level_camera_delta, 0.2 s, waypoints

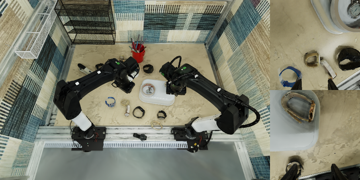R 229 739 383, 18 97 18, 98 -16 -13, 48. L -49 744 402, 13 99 8, 77 -5 -63, 36. Camera 892, 0 88 47, 100 0 0

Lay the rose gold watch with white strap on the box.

R461503484496503503501 L473505494505516490499
